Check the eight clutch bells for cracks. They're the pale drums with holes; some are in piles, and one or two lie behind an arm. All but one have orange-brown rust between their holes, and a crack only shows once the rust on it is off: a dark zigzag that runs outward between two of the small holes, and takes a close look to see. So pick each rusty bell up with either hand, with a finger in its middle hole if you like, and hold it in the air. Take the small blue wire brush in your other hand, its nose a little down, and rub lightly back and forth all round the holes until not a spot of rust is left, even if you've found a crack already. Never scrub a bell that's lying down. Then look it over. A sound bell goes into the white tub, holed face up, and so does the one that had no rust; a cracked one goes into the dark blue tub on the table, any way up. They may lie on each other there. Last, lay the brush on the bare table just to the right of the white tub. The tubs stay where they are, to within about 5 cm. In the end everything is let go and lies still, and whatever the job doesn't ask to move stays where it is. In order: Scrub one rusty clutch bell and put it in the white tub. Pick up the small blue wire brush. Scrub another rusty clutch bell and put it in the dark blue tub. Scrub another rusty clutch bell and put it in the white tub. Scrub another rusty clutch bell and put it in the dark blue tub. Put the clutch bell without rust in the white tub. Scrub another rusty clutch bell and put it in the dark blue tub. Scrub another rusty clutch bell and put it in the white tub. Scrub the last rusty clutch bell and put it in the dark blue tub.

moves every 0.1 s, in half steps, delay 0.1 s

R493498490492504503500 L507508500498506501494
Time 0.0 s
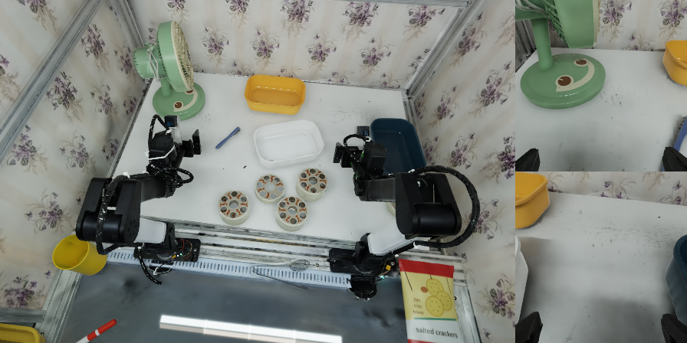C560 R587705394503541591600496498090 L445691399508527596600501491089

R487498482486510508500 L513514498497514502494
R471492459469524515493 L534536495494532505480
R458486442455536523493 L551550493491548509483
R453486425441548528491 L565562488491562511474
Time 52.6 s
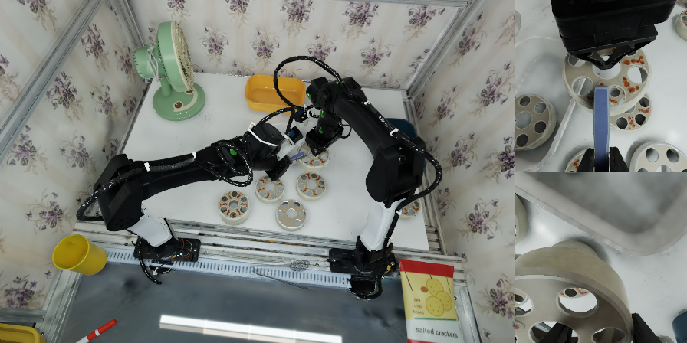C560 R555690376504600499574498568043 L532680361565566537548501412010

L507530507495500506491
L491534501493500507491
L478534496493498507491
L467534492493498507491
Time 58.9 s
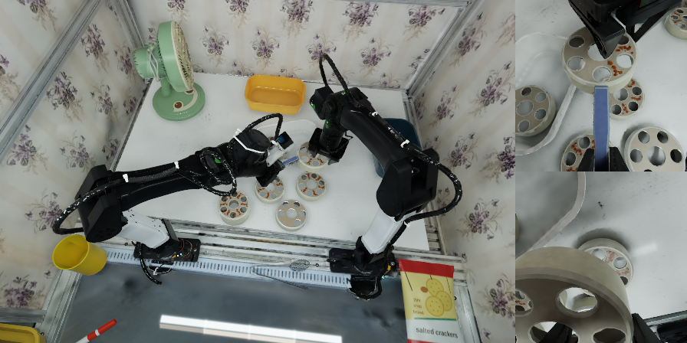C560 R555690368501600496588497453043 L527679355568564536547501411010

R499500491499538498490 L557494518500502500491
R501498494500526500490 L528504512498500501491
R502498496502516499490 L519522509497500507491
R500496497502508499490 L505526496497500507491
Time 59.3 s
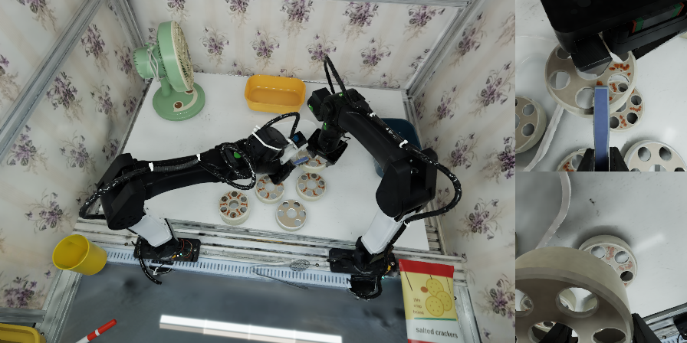C560 R555691367501600494580496440043 L535682358566567534545501411010

R500492500 L493526487496502508491
R498490501 L483524480496502508491
R498490501 L474522474496502508491
R498490501 L479496481500502503491
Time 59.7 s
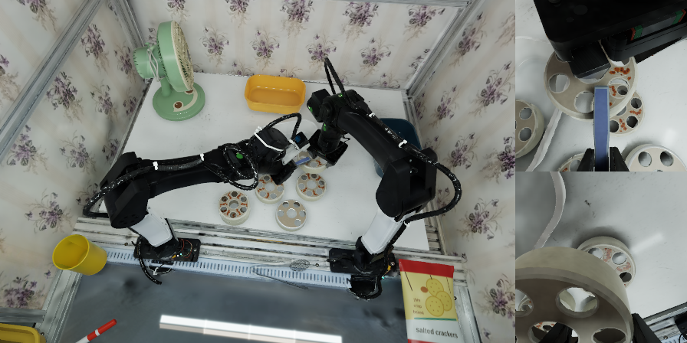C560 R555692367502600494579495439043 L536683358567566534545501411010

R498490501 L485470489502500499491
R500492503 L498478504
R500496503 L509490516500496503491
L505512511496498508491
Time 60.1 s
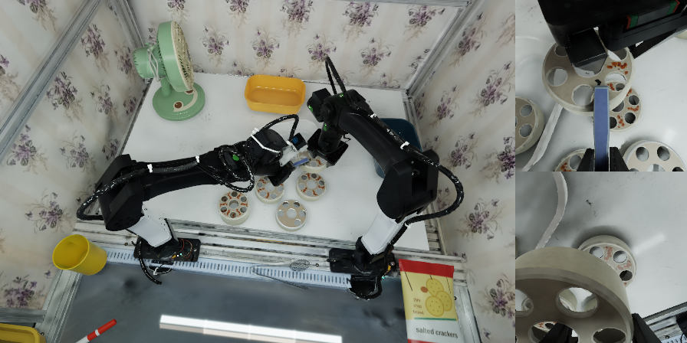C560 R555690367502600496578496438043 L535682357568565534544501410010

L500530500495500511491
L485532486495500511491
L475530476495502511491
L472520478496500508491
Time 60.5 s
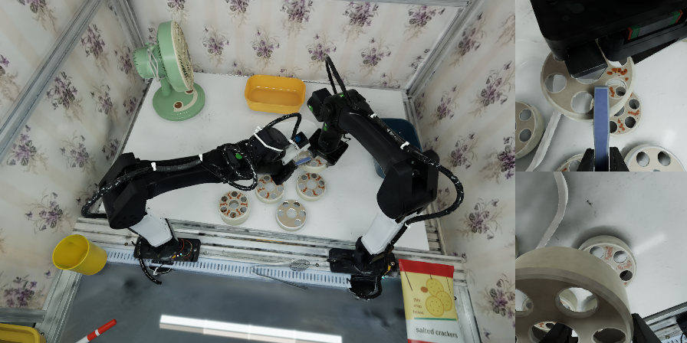C560 R555690367502600496578496438043 L536681357568565534544501410010

L472508481496500508491
L475490486498500504491
R501504502 L480470490502500499491
R498506497500518500490 L511474492502502499491
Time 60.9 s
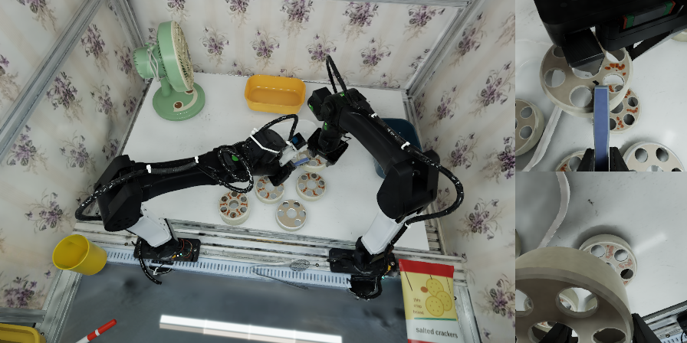C560 R555689367501600496578497438043 L534681356568564534544501410010

R494506492498536501490 L546478496502506499491
R494506492498538501490 L555488507500504500491
R494506492500532500490 L546498519500502503491
R494506492499520498490 L522520516497498507491
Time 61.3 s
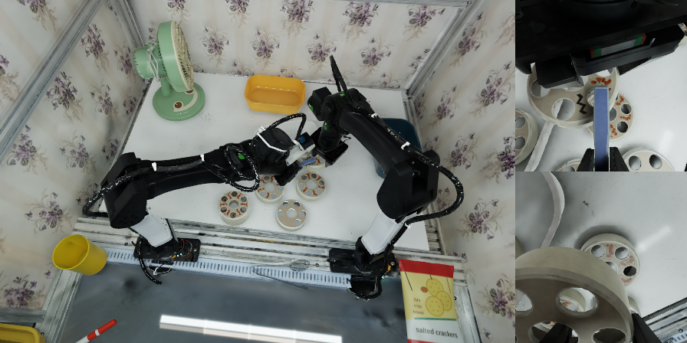C560 R555689367500600496570497428043 L540680356569565532542501409010

R497506492499512498490 L514532509495500511491
R497506492 L508534494495502511491
R497506492 L503540480494504512491
R497506492 L495538469494506512491
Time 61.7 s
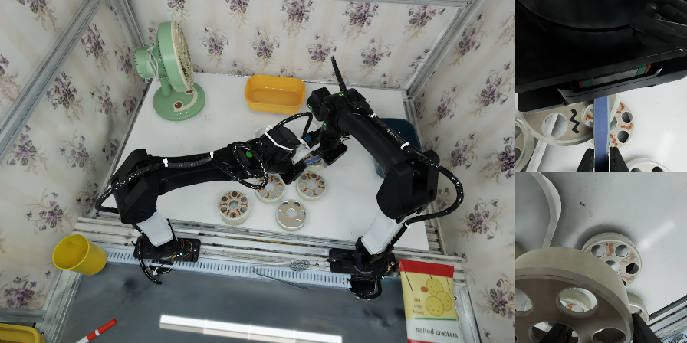C560 R554689367500600496565497424043 L543681357569564532541501409010

R497506492 L490538463493506515491
R498506494 L485510476496504508491
R501506494 L477484492500500503491
R500504497 L474492511498494504491
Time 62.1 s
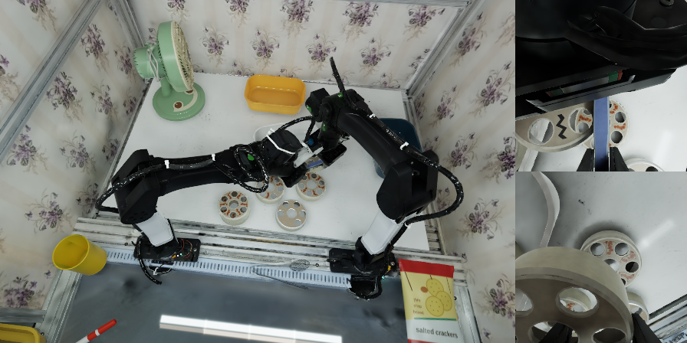C560 R554690366500600495564496424043 L544681354570564531539501408010

R502504499 L476500525498492504491
L483520514496494508491
L492536499494498512491
L497536475495504511491
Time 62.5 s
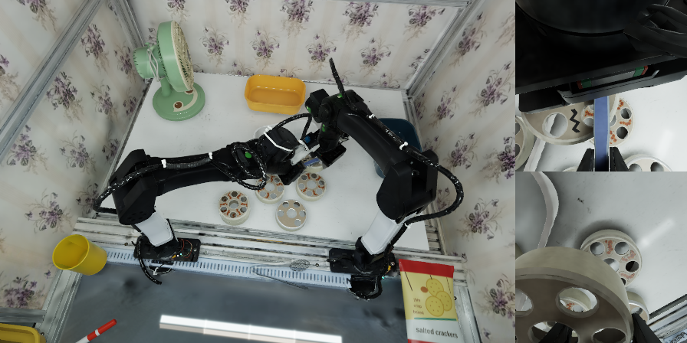C560 R553690366500600495564496423043 L542681356569566532541501409010

L497532465495506511491
R501496502 L492504476498504504491
R501496502 L487476492502500499491
R501496502 L482486513498496501491
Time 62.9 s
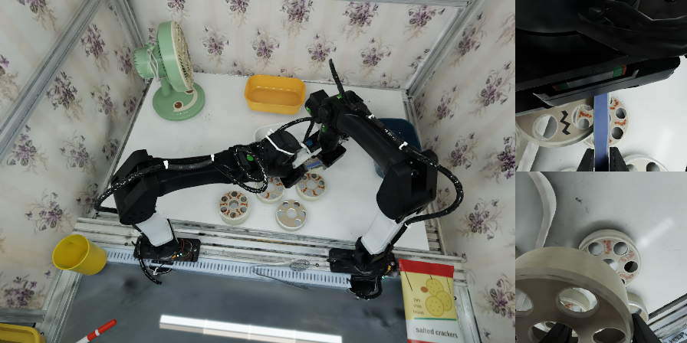C560 R554691366501600494564495423043 L543682354569565531540501408010

R501496502 L481494528500492503491
R501496502 L489514515497496507491
R501496502 L496530501495498511491
R501496502 L499530478495504511491
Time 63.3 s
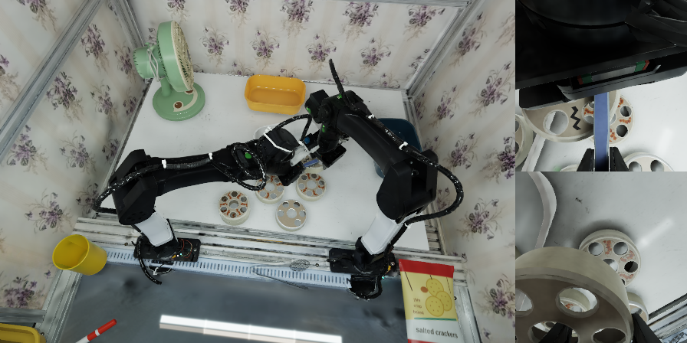C560 R554691366501600495564495423043 L542682356568566531541501409010

R501496502 L498528467495506511491
R501496502 L493518470496506508491
R501496502 L490506475499504506491
R500496503 L484486484500502500491
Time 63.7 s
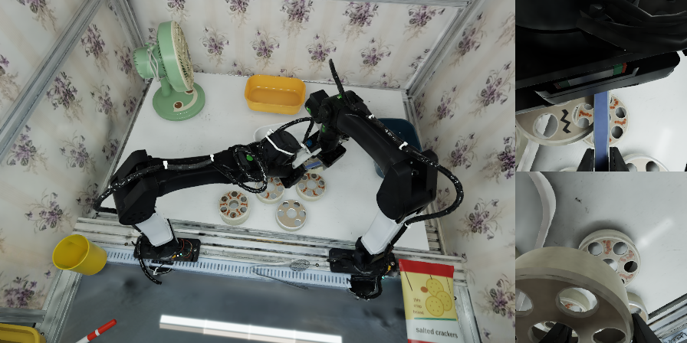C560 R554691365501600494564495423043 L543682354569565530539501408010

R500496503 L482466488502500496491
R500496503 L453466487
L429470484502496496491
L408480499502488496491
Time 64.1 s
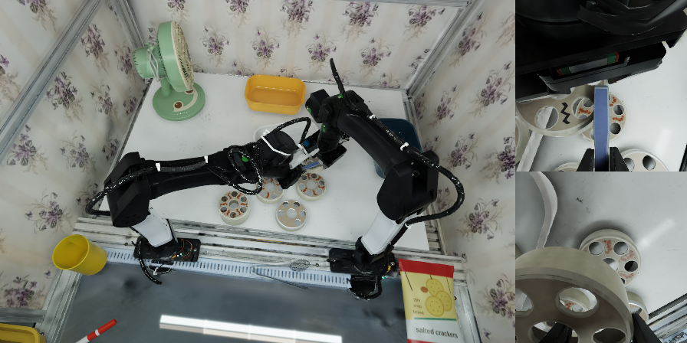C560 R554690366500600495564496423043 L540679352570564530539501408010

L402484521502482496491
L433490526502484499491
L464494516500490500491
L490496503
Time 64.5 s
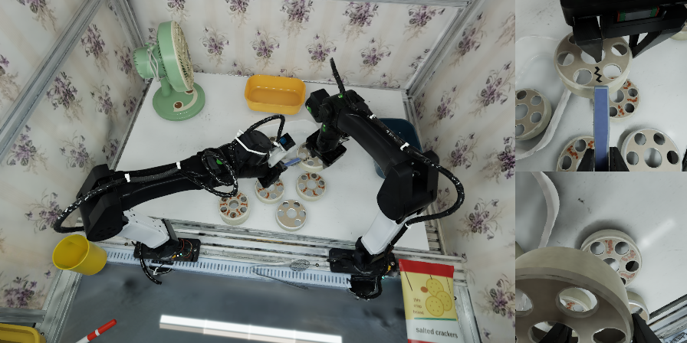C560 R554690366500600496564497423043 L527677354569563536546501411010

L493498500
L494498499
L493498500
L494498499
L496496501
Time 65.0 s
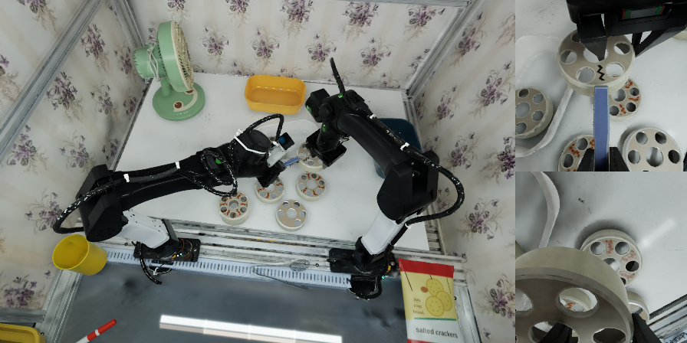C560 R553690366500600496564497423043 L527678354569563536546501411010

L497494500
L498494501
L500496500
hold
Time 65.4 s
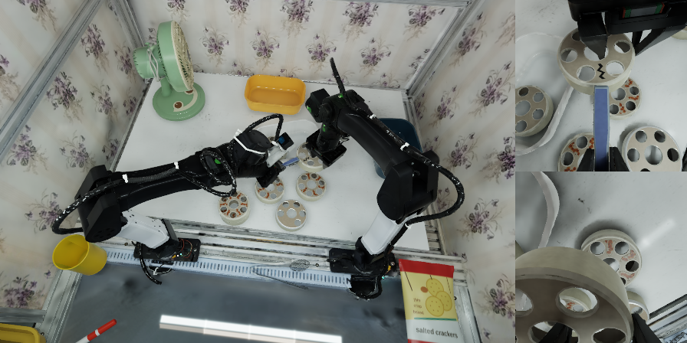C560 R554690366500600496564497423043 L526677354569563536546501411010

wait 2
R516504506500490500490 L488498511502496499491
R530506511500482500490 L475496520502492499491
R570510526500460497490 L439496546502480499491
R603516537500440497490 L411496569501468502491
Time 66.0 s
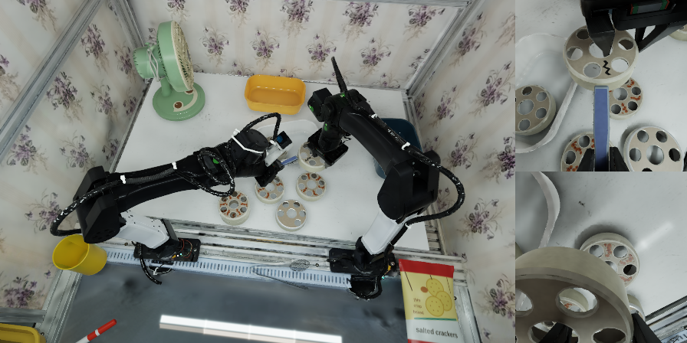C560 R556690367500600495568497427043 L524677356568562538548501412010

R630520547502422496490 L388498583500460503491
R639526550501408494490 L378500588500456503491
R638530548500398493490 L374506588498456504491
R635534551498392494490 L374508588498456504491
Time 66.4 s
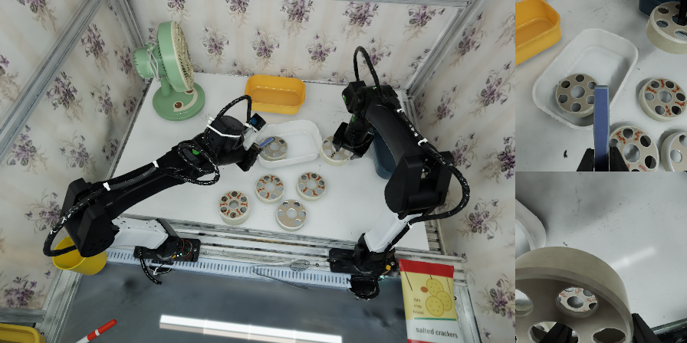C560 R578691374503600497586496450043 L507674370559561553567501426010

R631530556499388496490 L375506587498458504491
R632522563503388498490 L379506585497458502491
R630520564504388499490 L380504584497460502491
R632520563503390498490 L383500587498460501491
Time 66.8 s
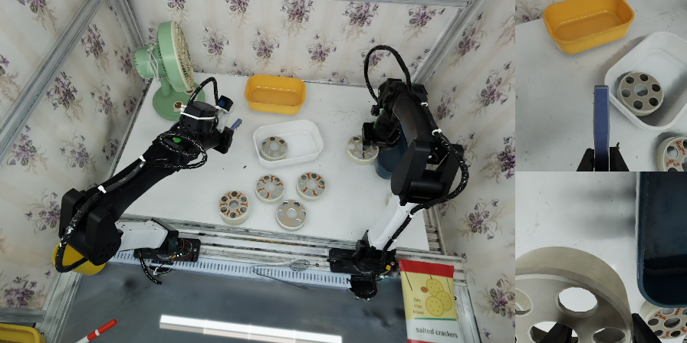C560 R602695381506600498600493494042 L484674386541561567585501447010

R630524557502390499490 L389496589500462503491
R629526555499390498490 L395490590501464502491
R613540544497398500490 L412484580503470500491
R595556533497408502490 L424484572504474502491
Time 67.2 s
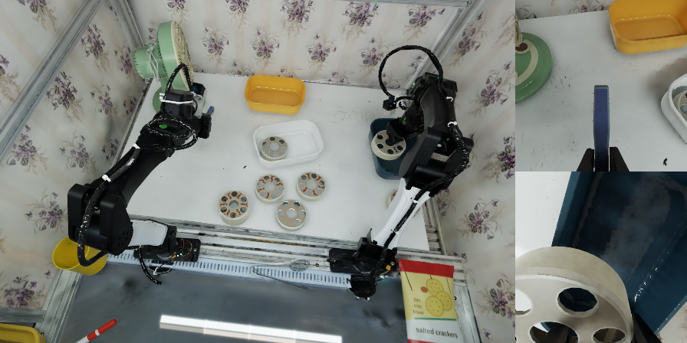C560 R626698391509599504591490540042 L465675399524564574595500469010

R547576503495434504490 L449486556506484501491
R511590487495456506490 L466486545506488501491
R483576480497474507490 L482488530506494501491
R477556475500486507490 L492486523506498501491
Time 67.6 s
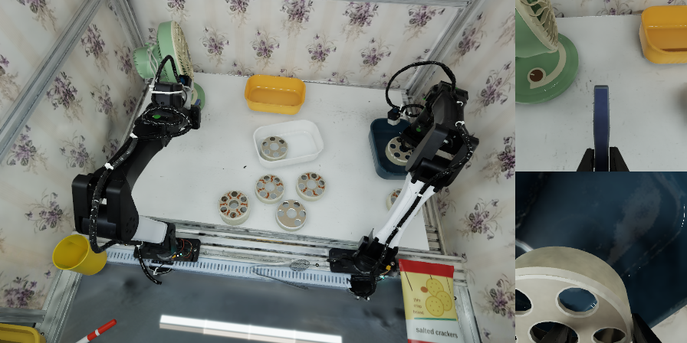C560 R638709392509600503575491565042 L456675406516564575598500478010

R484522484506492505490 L495486521
R489500491511496505490 L495486521
R489482498512498503490 L497486520
R489476498511500505490 L497488520
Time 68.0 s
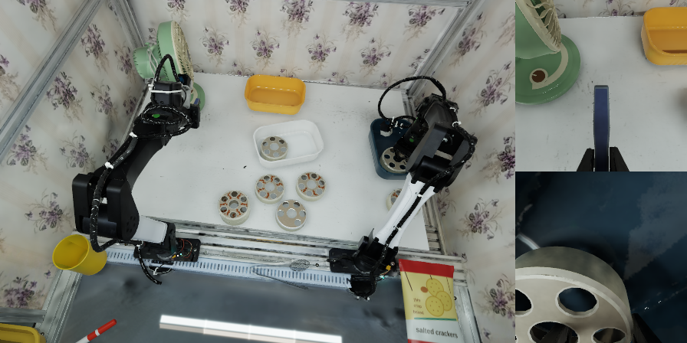C560 R636717389508600501572493569042 L456674406516564575598500479010

R488480497506500505490 L499490516
R485486493505500506490 L498494511
R484488492505500506490 L499496506
R486488491505500506490
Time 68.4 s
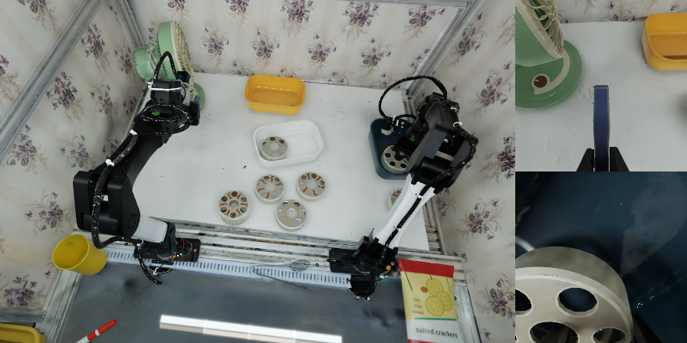C560 R636716390509600504572491569042 L455673408516562576598500479010

R487488492502500506490
R492490496
R495496496
R496500495
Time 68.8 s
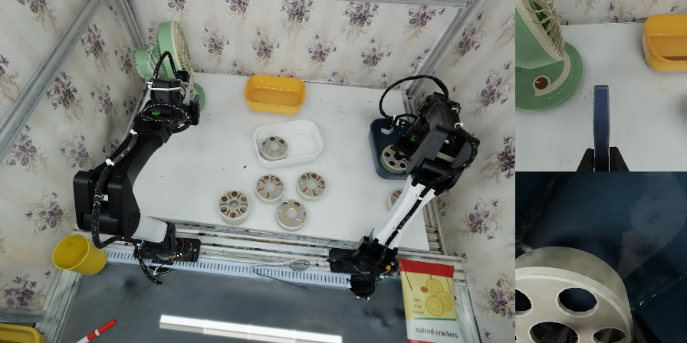C560 R635714389507600505572491569042 L455673409516562577598501479010

R498500497
hold
hold
hold
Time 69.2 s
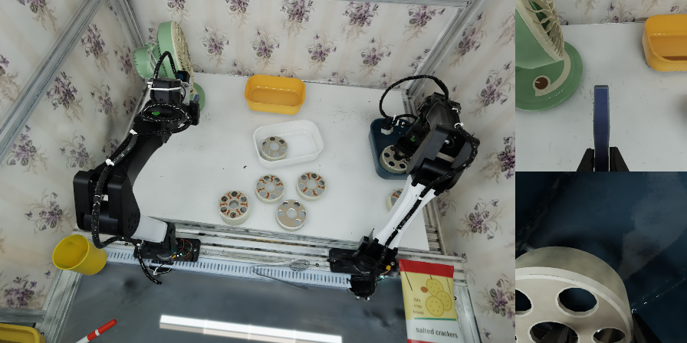C560 R635714388506600505572492569042 L455673409516562577598501479010

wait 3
R500516497497500502490
R501532494492502503490
R500540493491502504490
R500550493489502505490
R500552493489500505490
R500552493489500505490
R499544496491500504514
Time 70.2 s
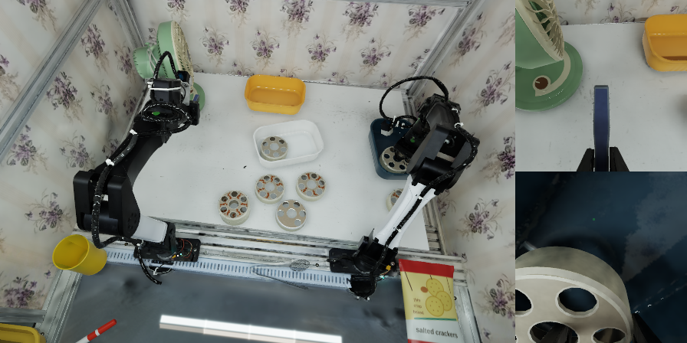C560 R635716388505600503572494569042 L455673409516562577598501479010

R498540497492500503511
R498536497492500503510
R498536497491500504500
R498536497491500504500
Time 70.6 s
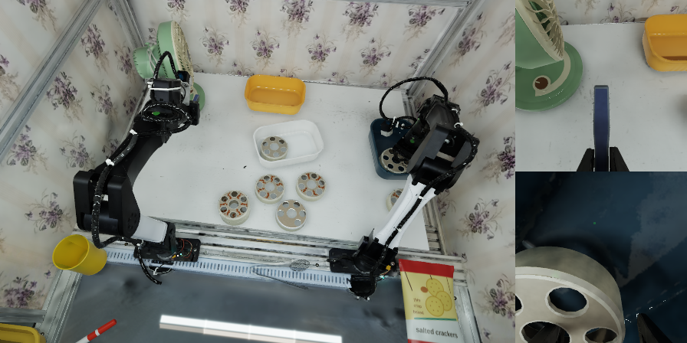C560 R635716388505600503572495569053 L455673409516562577598501479010

R498534497492500503500
R496516495497500502500
R499490498502500499500
R499468498506500495500
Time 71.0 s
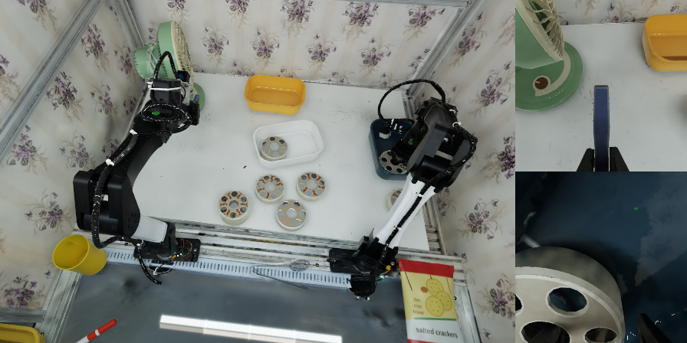C560 R635720388503600500572497569053 L455673409516562577598501479010

R499452498511500495500
R500448497511500495500
R500444497513500493500
R500454497509500496500
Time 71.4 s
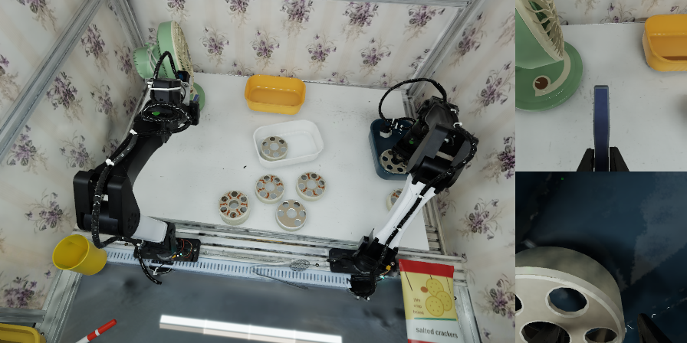C560 R635717388504600502572495569053 L455673409516562577598501479010

R498468494506500495500
R498478494
R496478495
R499476496
